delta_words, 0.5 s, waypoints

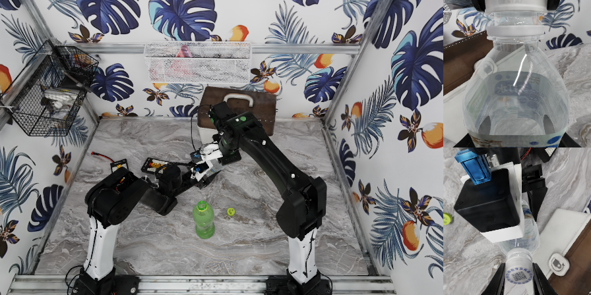R 1 675 500, -20 93 31, -34 -36 87, 30. L -28 775 528, 80 4 60, 55 36 -75, 60. Camera 885, 0 78 62, 100 0 0

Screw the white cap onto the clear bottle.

R left 2 down 6 away 3 tipnear 9 cw 40 tipleft 13 close 3 L up 4 tipaway 1 tipright 1 close 40
